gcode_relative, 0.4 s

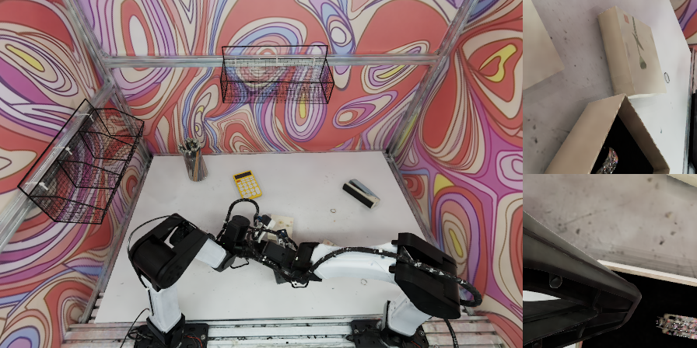R 183 -30 34, 36 7 -93, 21 -98 1, 2. L 228 -15 44, 2 -92 -39, -49 -35 80, 0. Camera -116 48 845, 66 0 -75, -2 -100 -1

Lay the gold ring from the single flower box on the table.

T1 G91 G1 X2.3 Y3.8 Z18.8 A3.1 B-1.4 C0.1 S0.0
T2 G91 G1 X0.4 Y0.6 Z0.2
